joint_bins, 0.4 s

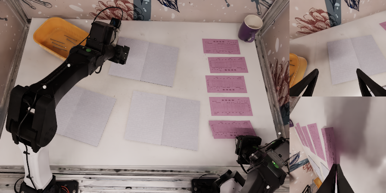R joints -52 44 16 -36 -29 49, 169 -388 40, 62 0 -79, -78 8 -62, 1. L joints -23 121 96 -20 0 0, 521 74 126, 64 -28 -72, -40 -92 0, 85. Camera -1 -3 854, 39 -4 -92, -2 -100 3

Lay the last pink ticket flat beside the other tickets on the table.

128 130 123 137 128 127 0 128 128 128 129 128 128 255
